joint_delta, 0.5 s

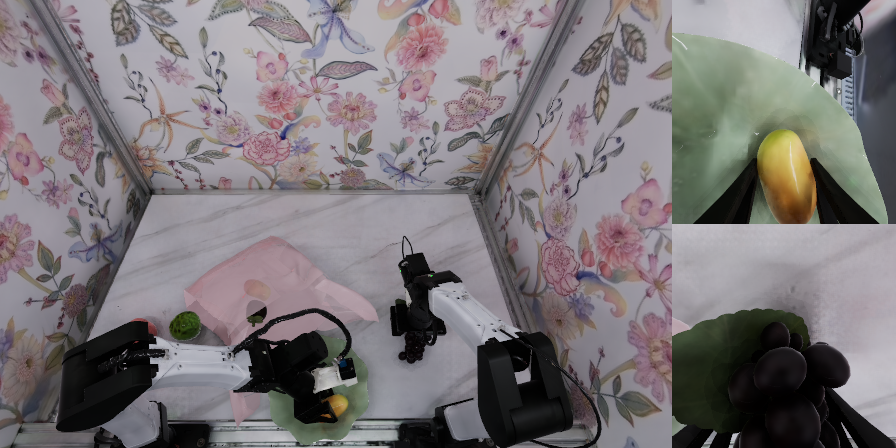R joints 13 82 47 -51 3 12, 233 -257 50, 9 -2 -100, 1 -100 2, 76. L joints -69 95 43 -7 25 0, 66 -56 33, -22 -59 -78, -93 -13 35, 53. Camera -127 -62 884, 64 -1 -77, 0 -100 1

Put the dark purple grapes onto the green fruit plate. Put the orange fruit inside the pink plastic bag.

R497504500500499496478 L500500498501499500477
